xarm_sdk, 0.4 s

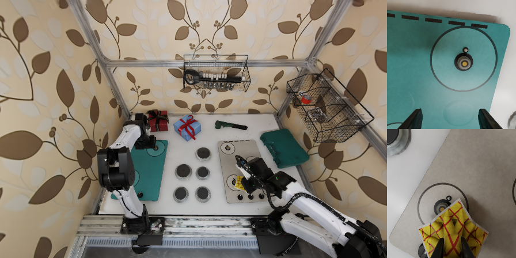R 185 -189 92, 36 23 -90, 54 -84 0, 18. L 381 328 108, 19 1 -98, 6 -100 0, 62. Camera -117 54 888, 63 1 -78, 1 -100 -1
right.set_servo_cartesian([185.2, -188.6, 92.5, -180.0, -25.6, 32.4])
right.set_gripper_position(163)
left.set_servo_cartesian([380.9, 328.1, 107.6, 179.8, -10.7, 3.7])
left.set_gripper_position(564)

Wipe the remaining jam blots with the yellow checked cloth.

right.set_servo_cartesian([215.4, -142.2, 94.2, -180.0, -25.6, 34.9])
right.set_gripper_position(0)
left.set_servo_cartesian([380.8, 328.1, 107.8, 179.8, -10.7, 3.8])
